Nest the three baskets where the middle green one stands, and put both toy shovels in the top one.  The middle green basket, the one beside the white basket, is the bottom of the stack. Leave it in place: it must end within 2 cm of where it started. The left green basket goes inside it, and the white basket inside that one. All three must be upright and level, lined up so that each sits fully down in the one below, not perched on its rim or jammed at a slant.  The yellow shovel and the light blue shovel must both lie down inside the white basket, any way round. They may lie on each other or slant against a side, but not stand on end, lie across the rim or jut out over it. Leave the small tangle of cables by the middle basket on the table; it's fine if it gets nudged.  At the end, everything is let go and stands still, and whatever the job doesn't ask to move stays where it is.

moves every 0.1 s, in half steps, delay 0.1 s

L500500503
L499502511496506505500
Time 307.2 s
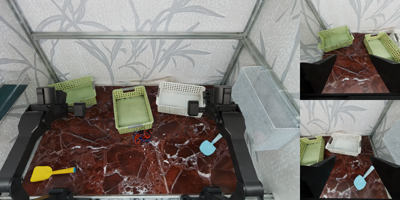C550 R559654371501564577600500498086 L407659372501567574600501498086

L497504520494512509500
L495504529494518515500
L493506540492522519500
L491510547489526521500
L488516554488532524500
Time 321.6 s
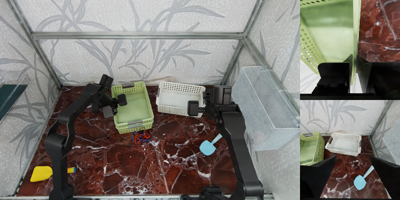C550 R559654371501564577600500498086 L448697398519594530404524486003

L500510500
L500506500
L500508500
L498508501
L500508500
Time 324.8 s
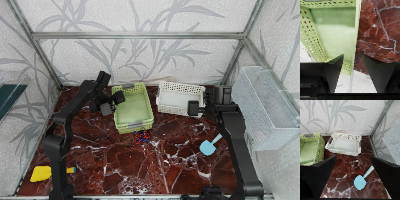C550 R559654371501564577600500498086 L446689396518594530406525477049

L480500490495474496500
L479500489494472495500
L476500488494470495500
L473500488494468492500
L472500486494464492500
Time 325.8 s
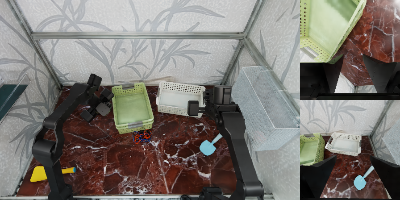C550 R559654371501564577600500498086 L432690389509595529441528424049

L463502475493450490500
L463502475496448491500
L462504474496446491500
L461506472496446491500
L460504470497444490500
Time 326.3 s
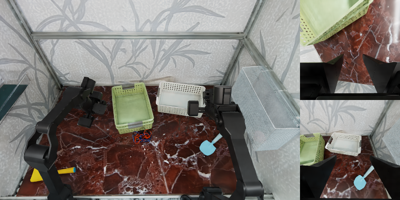C550 R559654371501564577600500498086 L422690383502596527483527405049

L460504468497442490500
L463506468497440490500
L462508466497440490500
L460508465498438491500
L462508464500438490500
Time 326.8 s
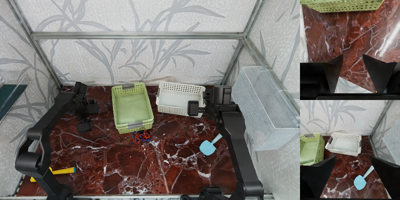C550 R559654371501564577600500498086 L413692374495597525535525410049

L464508462501438492500
L464508460501438492500
L464508460501436492500
L465510461503436490500
L467510460504436492500
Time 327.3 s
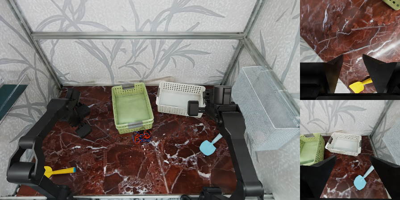C550 R559654371501564577600500498086 L404694364488597521579522442049

L468510459505436494500
L467512457505436494500
L472512456505438494500
L473512458506438495500
L473512458506438495500
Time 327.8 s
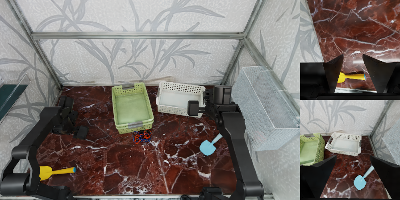C550 R559654371501564577600500498086 L396696353481597517598520493049

L473512458508440497500
L476512458508440497500
L477514457508442497500
L478514459509442498500
L480514457509444498500
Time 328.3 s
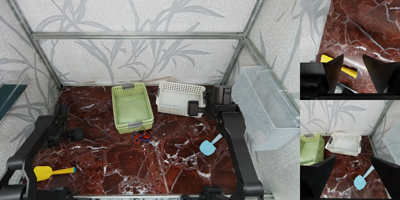C550 R559654371501564577600500498086 L390699343475596512588518544049

L481512462510446500500
L481512462510448500500
L484512462510450500500
L485514464510452500500
L486514465510454500500
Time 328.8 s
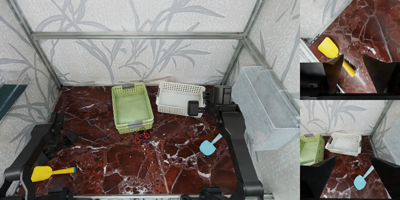C550 R559654371501564577600500498086 L386703333469595507559513579049

L487512467510456500500
L489512469508458501500
L490512470508460501500
L491512472508462501500
L492510473508464501500
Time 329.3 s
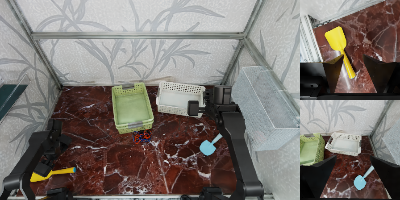C550 R559654371501564577600500498086 L384706325466594503527507596049

L493510475507468502500
L493508478507472502500
L494508479507474502500
L494506482507476502500
L496508485504480502500
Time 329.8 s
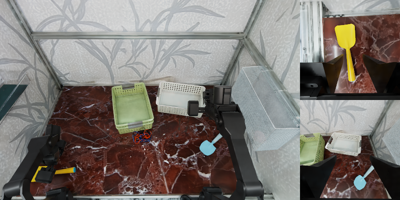C550 R559654371501564577600500498086 L382708320464593500502501600049

L496504488504484502500
L497504490504488502500
L498502494503492500500
L499502496
hold
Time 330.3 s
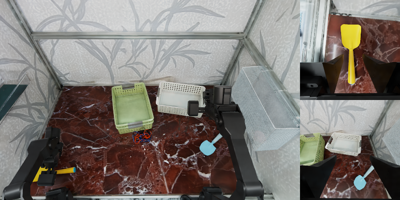C550 R559654371501564577600500498086 L382709318463593498493499600049

hold
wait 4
R498502504498502504500
R494504509497506510500
R492504516497510515500
R489506521495512519500
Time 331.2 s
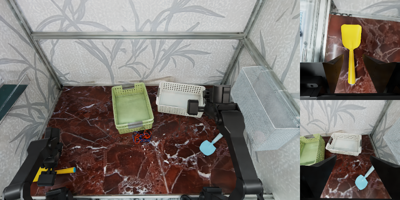C550 R558655373501565576600505495086 L382709318463593498493499600049

R487506525491516522500
R485510529489520526500
R484512532489522529500
R481514535487524530500
R478518537487526533500
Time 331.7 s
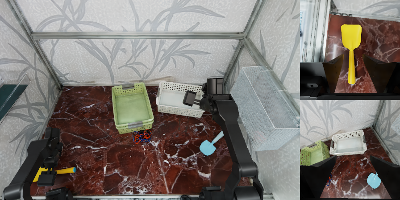C550 R554658380499571570594526476086 L382709318463593498493499600049

R474522538486528534500
R473526541486532534500
R472528542483534533500
R470534540483536533500
R469536539481536532500
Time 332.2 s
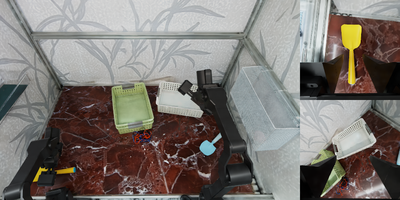C550 R548665390495579561572545447086 L382709318463593498493499600049

R469540539481538532500
R466540538480538530500
R470544536481540527500
R467546533482538526500
R467546530483538523500
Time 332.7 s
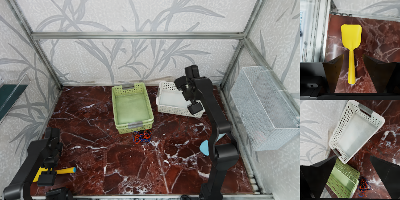C550 R540675400494587549537548420086 L382709318463593498493499600049

R468544527483538521500
R470546523482536519500
R473544521485534519500
R473542518485532517500
R475538517487530513500
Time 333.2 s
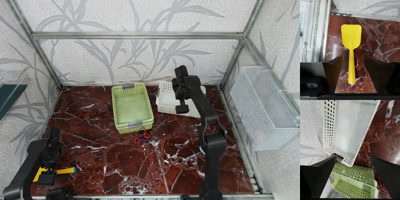C550 R533687406493592539503539408086 L382709318463593498493499600049

R480532513490526510500
R482530509492522509500
R486524508492518506500
R489516506494512505500
R494508502497506502500
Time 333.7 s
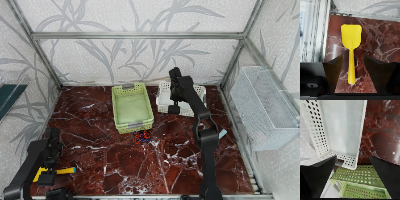C550 R529694408494594532484531406086 L382709318463593498493499600049

R498506501
hold
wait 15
R500508500500500500464
R500510500500500500464
R500522500500500500478
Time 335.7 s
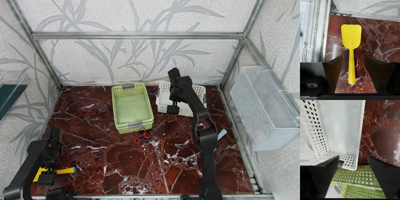C550 R529696408494594532483531406051 L382709318463593498493499600049

R500526500
R500528500500502500506
R499528498
R502528499
R502530499
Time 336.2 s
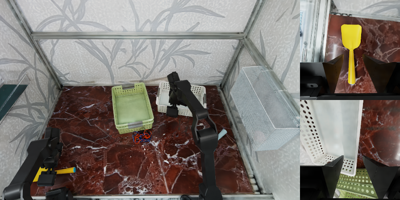C550 R529703408494595532483531406049 L382709318463593498493499600049

R500524500
R500516500
R500508500500500500460
R502506499500500500460
R502502499500500500466
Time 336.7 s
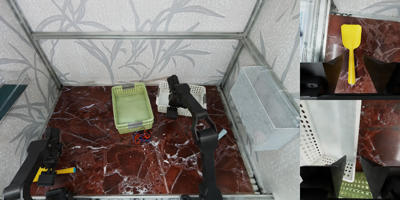C550 R529706407494594532482531407013 L382709318463593498493499600049

R500500500500500500487
hold
hold
hold
R509500498500490500497
R516500495500480500497
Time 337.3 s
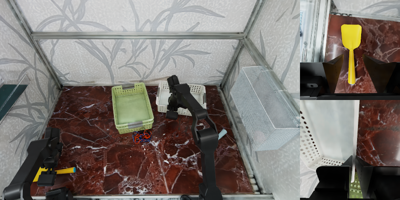C550 R529706407494594532484531406004 L382709318463593498493499600049

R524500492500472500497
R527500492500468500497
R519500495500476500497
R519502495502476499497
R521500491502470499497
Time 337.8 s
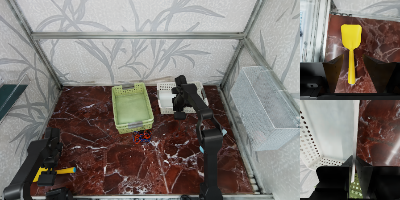C550 R534706406486594530505531405004 L382709318463593498493499600049

R518500494500476500497
R520500493499476498497
R522500493500472500497
R519500495500476500497
R519500495500476500497
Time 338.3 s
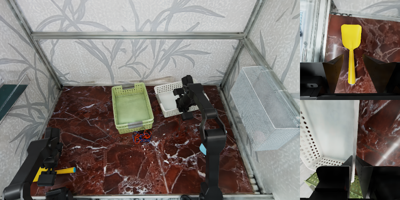C550 R540706404479595525528530409004 L382709318463593498493499600049

R522500493500472500497
R519500495500476500497
R515500496500480500497
R515500493502480499497
R512502496502486499517
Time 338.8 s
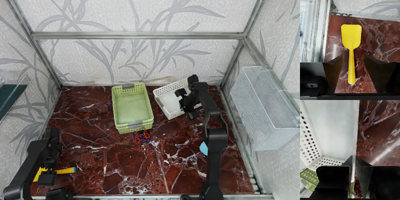C550 R544706402475595521545530416004 L382709318463593498493499600049

R503500500500494500517
R498498501500500500515
hold
hold
hold
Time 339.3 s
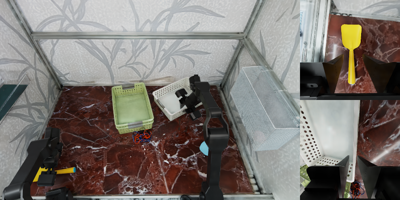C550 R544706402474595520547530417020 L382709318463593498493499600049

hold
R499500498504504492500
R495500496508506484500
R491500494513510475500
R487502493518512471500
R487502493519512468500
